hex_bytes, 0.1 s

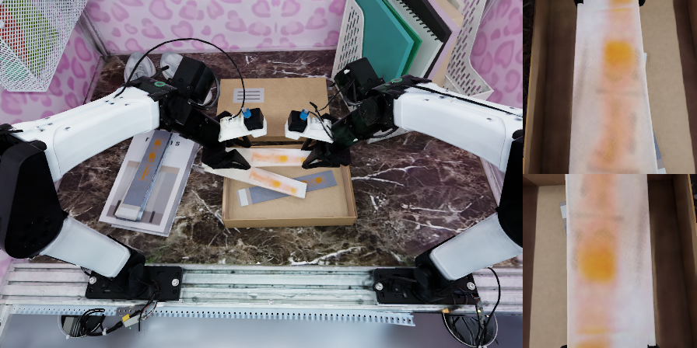R 75 586 367, -63 77 -1, 2 4 100, 36. L -60 572 369, 65 76 -2, -3 0 -100, 54. Camera 713, -4 87 49, 100 4 0

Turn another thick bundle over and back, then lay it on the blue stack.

800800800800800800BE07F87FB7FF8128007ED681
